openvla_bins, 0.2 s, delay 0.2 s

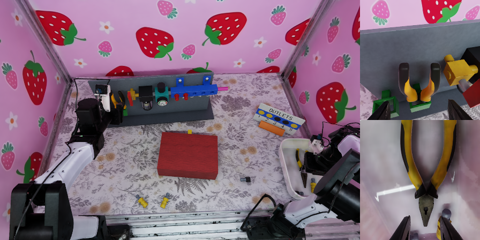R 501 197 857, -1 52 85, 98 19 -10, 38. L -256 -60 846, 10 -53 84, 99 10 -5, 66. Camera 874, 1 -55 -84

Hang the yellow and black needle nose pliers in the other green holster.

128 131 132 129 127 128 104 128 128 128 128 128 128 180
